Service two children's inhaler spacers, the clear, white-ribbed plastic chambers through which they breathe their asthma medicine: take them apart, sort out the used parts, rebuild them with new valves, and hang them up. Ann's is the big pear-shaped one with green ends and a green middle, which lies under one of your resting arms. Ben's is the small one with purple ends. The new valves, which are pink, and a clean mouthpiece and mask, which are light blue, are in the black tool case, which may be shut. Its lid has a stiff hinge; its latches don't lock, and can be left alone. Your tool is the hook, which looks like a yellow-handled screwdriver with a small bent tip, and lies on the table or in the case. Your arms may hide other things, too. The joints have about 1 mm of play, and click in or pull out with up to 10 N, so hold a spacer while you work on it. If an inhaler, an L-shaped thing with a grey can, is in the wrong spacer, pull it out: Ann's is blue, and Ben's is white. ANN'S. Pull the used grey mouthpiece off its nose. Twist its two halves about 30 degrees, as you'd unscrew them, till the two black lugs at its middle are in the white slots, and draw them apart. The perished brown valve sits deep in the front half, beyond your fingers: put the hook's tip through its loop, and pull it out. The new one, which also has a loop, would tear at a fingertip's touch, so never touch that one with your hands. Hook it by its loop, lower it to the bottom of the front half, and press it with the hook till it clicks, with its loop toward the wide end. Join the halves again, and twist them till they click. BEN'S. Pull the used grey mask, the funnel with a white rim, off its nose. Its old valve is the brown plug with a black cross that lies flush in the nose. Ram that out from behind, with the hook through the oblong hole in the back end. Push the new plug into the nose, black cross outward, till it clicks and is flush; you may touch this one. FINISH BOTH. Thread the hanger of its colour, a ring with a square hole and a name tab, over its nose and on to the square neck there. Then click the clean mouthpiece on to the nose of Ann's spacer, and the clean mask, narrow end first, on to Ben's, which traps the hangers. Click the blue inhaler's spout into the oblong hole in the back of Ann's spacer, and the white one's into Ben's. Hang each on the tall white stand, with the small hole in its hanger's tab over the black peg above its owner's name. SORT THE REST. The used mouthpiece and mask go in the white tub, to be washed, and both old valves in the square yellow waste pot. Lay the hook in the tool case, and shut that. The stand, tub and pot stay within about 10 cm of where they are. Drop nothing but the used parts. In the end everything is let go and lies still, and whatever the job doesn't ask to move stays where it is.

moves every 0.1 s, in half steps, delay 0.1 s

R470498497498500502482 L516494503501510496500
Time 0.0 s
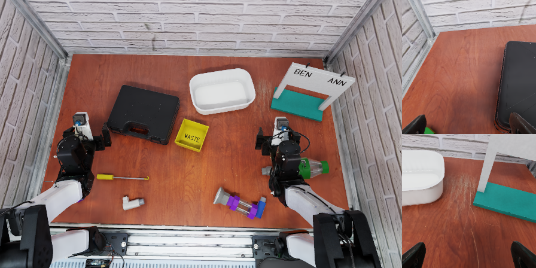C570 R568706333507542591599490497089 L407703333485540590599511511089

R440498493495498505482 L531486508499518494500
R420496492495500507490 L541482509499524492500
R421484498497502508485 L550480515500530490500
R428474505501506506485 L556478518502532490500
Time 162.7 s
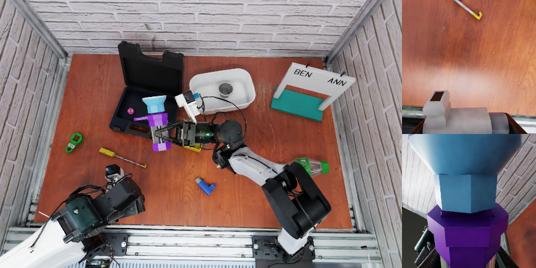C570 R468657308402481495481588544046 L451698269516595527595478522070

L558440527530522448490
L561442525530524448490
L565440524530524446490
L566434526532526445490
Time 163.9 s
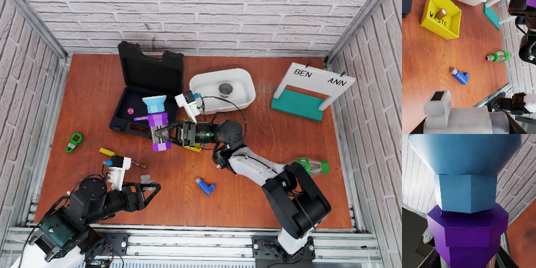C570 R468657308402481495481588544046 L468679277576549543560421486070

L547402519544520449490
L540406513539518452490
L537414511534516455490
L531418508534516459490
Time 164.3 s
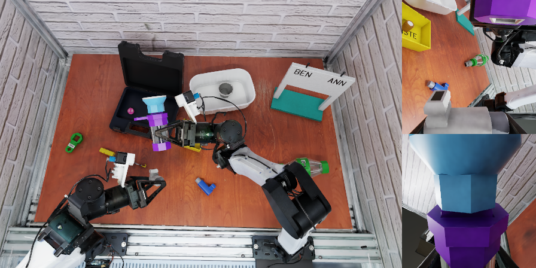C570 R468657308402481495481588544046 L473674279585531542544414473070

L527420507533514463490
L524420504533512465490
L522420502531512465490
L518428503528512468490
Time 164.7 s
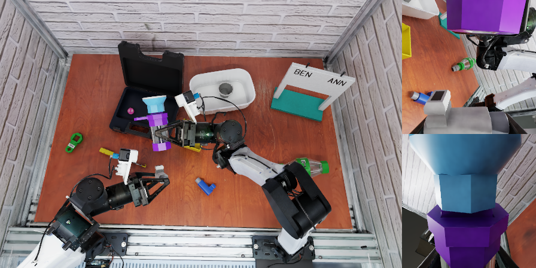C570 R468657308402481495481588544046 L476671280589520540534412468070

L516438503523510472490
L509432518523508476490
L503424531522508480490
L500426524524506482490
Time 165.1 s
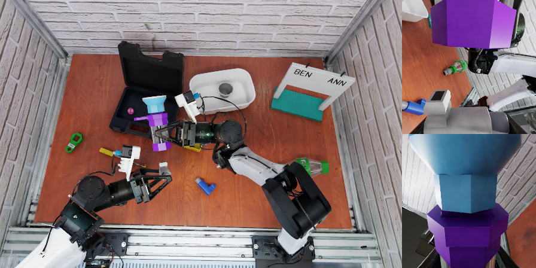C570 R468657308402481495481588544046 L478670284591514538528410466070

L503422509525508484490
L506422491527508485490
L503424492527508485490
L501428494525506484490
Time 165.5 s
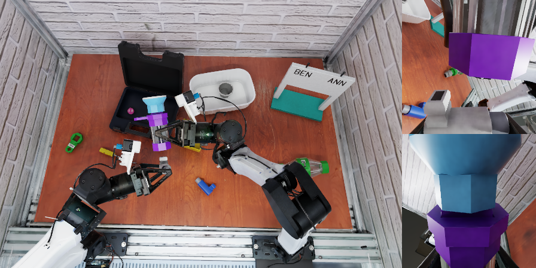C570 R468657308402481495481588544046 L478670286592514538527409467070

L501430494525506486490
L501440496523504488490
L500456498516502491490
L500482500509500496490
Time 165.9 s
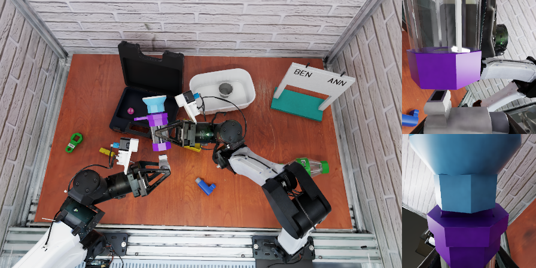C570 R468657308402481495481588544046 L478662285593504536520412458070

hold
hold
L500506502
L500506502
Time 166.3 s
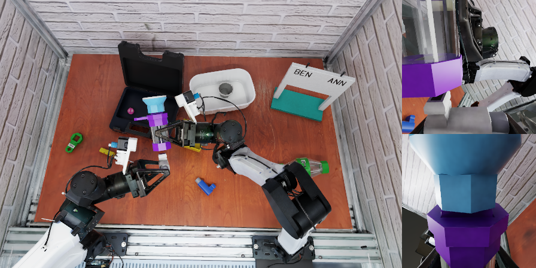C570 R468657308402481495481588544046 L478661285593503536519412456070

L500506502
L500506502
L500506502
L500506502
L500506500
L500506500
L499504506
L498500510496500501490
L499498516
L501494514496502499490
L503490507
L502490500
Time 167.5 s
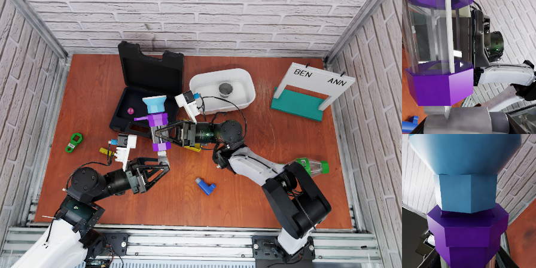C570 R468657308402481495481588544046 L478662288593505538521412458070

L503488496
L502488498
L502488498
L502488498
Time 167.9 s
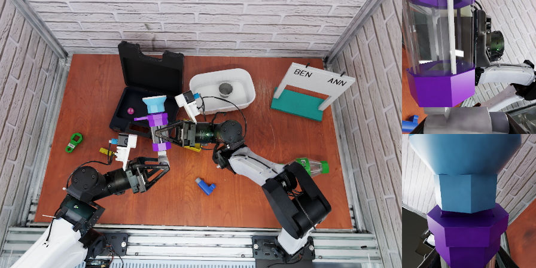C570 R468657308402481495481588544046 L478661288593505537521411459070

L502492498
L500496498
L500498500
hold
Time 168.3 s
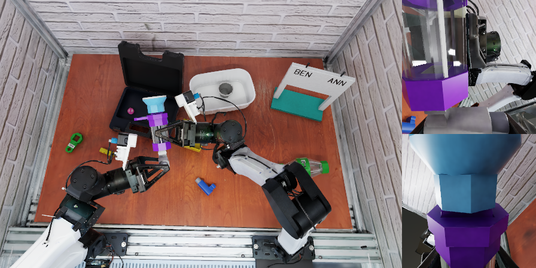C570 R468657308402481495481588544046 L478660288593504536519411458070

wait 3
L500498502500502502490
L499496506
L499496506
L501502506
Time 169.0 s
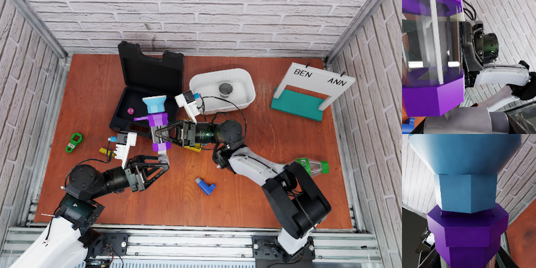C570 R468657308402481495481588544046 L478659288594503535519411458070

L501502508
L498498514
L497494516
L497494516
